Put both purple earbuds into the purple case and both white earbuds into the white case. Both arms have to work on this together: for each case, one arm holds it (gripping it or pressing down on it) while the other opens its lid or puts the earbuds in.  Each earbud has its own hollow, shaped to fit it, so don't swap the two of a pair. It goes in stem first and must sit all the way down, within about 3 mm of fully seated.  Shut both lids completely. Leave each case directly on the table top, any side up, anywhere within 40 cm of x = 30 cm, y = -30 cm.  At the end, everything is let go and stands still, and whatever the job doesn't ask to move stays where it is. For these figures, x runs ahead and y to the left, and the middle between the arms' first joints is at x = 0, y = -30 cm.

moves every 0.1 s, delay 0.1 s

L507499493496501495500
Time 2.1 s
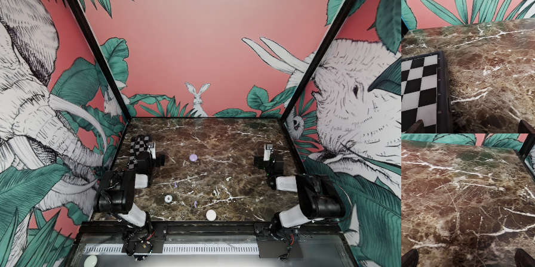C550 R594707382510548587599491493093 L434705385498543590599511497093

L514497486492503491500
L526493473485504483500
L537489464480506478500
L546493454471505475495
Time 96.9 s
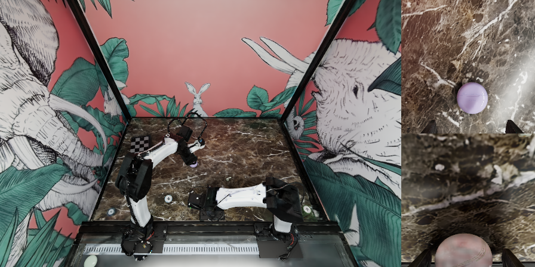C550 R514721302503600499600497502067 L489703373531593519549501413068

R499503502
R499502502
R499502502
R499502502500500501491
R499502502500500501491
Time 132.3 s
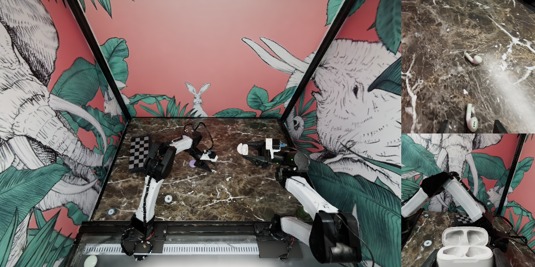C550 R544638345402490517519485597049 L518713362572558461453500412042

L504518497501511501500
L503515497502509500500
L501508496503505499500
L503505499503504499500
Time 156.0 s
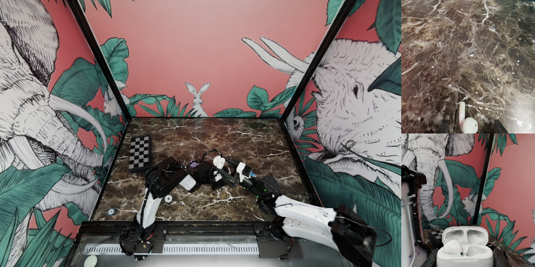C550 R519648337418471549554485583049 L540719348588544517519500402043

L499503501
L499503500
L498503500
L498503500
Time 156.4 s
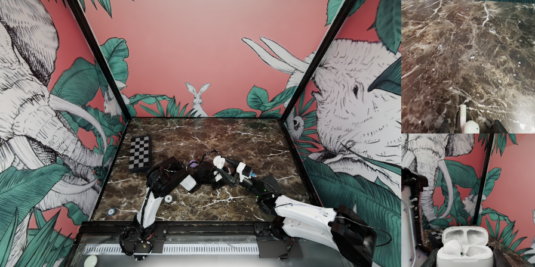C550 R519648337418471549554485583049 L540719348589543517518501402043

L498503500
L498503500
L498503500
L498503500
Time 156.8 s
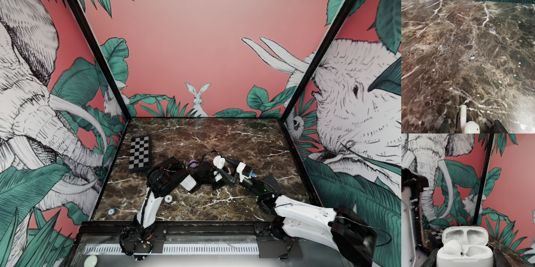C550 R519648337418471549554485583049 L540719348589542517518501402043

L498503499
L498503499
L498503499
L498503499
L498503499
L498503499
L498502499
L498502499
L498503499
L498503499
L498502500
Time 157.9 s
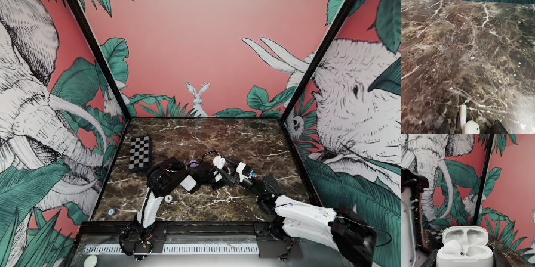C550 R519648337418471549554485583049 L540719348589542517518501402043

L499503499
L499503499
L499502500
L499502500
L499502500
L499502500
L499502500499500501495
L499502499499500501495
L499502499499500501494
L500502498499500501494
L500502498499500501494
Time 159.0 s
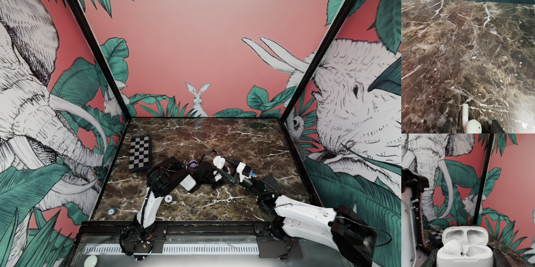C550 R519648337418471549554485583049 L540719349589542518519501402035

L500502498499500501494
L500502497499501501494
L500502497499501501494
L500502497499501501494
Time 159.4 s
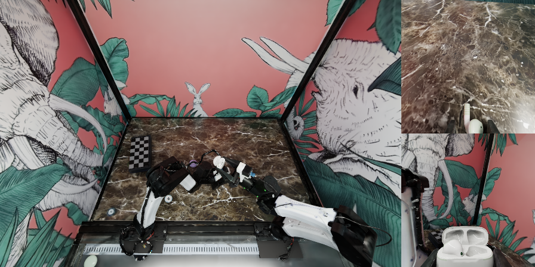C550 R519648337418471549554485583049 L540719349589542518520501402028

L501501497499501501494
L501501497500501501494
L500501498500501501494
L500501499500501501494
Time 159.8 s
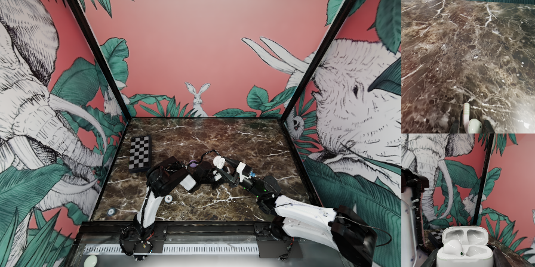C550 R519648337418471549554485583049 L539719349589542518520501402021

L500501499500501500494
L500501498500501500494
L500501498500501500494
L500501498500501500495
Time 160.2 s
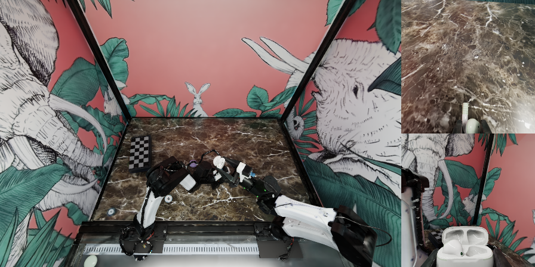C550 R519648337418471549554485583049 L539719350589542518520501402016

L500501498500501500495
L500501498500501500507
hold
hold
hold
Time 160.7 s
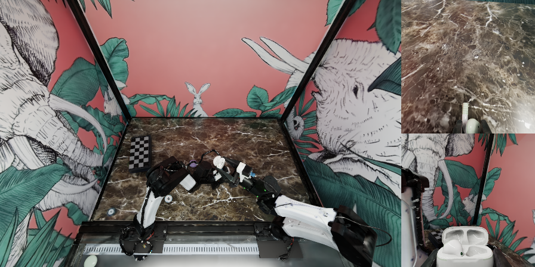C550 R519648337418471549554485583049 L539719350589542518520501402016

hold
hold
L500501498
L500501498
L500501498
L500501498
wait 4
R508497500 L508495506
R516494500500500502490 L515489513
R533488499 L515489513
R545487498 L510491511
R545490496497497500490 L502495505503498498500
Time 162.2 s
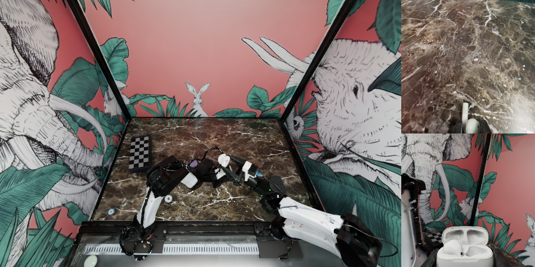C550 R530642338421466551558483579049 L542719350588545515518497402016

R536496495495495497490 L496499500504498498500
R521507495492492495490 L493501497504498498500
R513511498490492495490 L492502496503498498500
R502509497491492497490 L491488498500496499500
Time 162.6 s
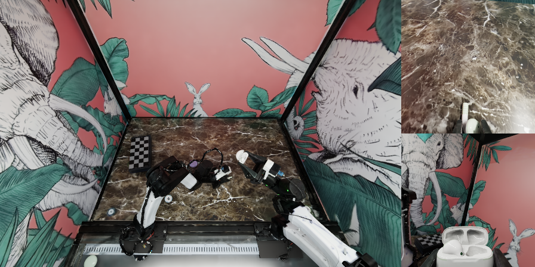C550 R541638337421465551559480578049 L541719349589543515518499402016

R494505498494492498490 L490474500497494500500
R482504503496491499490 L479460502486487501500
R473503509497491500490 L471447506478479500500
R466498513499490501490 L466435512474472498500
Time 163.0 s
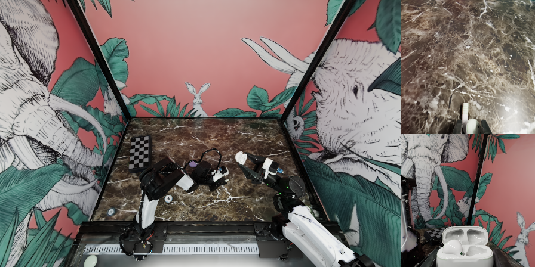C550 R538644338416473546551486585049 L533717343584552512524484404016

R466491513503491503490 L463429518473467496500
R469483514506493505490 L460434519471464496500
R470482513507494506490 L458441515469463496500
R471479512508494506490 L458443514468462496500
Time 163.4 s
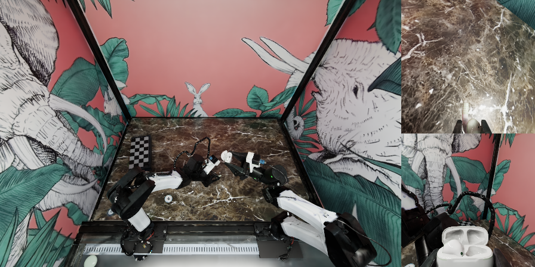C550 R526648343410477538541490591049 L522702344579558518547460421016

R470481514507494506490 L459439516470462495500
R469484515506493506490 L461434518472461493500
R468487514505493505490 L460434517473461493500
R468489513504492505490 L459437514473461493500
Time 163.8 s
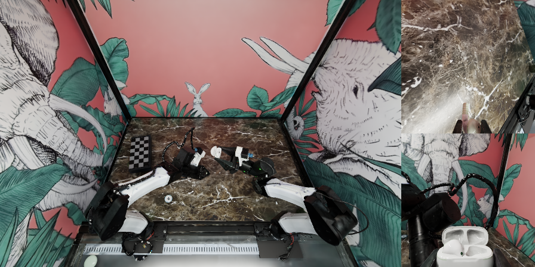C550 R516647349408474530534487593049 L508689345571567521569439462016

R467490511503491504490 L458438513473460493500
R466492512503490504490 L458439512474460493500
R465495512502490503490 L458440510475460492500
R465498512501490502490 L458441509476461492500
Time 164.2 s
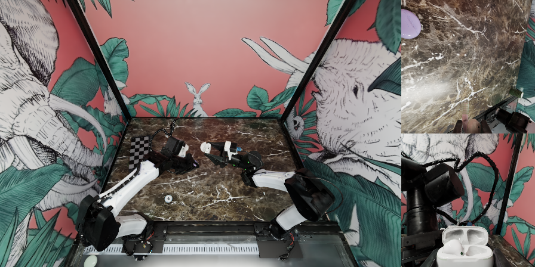C550 R505647354407472521526486595049 L495676347562575523574434513016

R464500512500490502490 L458442508477461492500
R464502513500489502490 L459443509477461491500
R463505514499489501490 L461447509477461492500
R462509515499489501490 L461454511476461492500
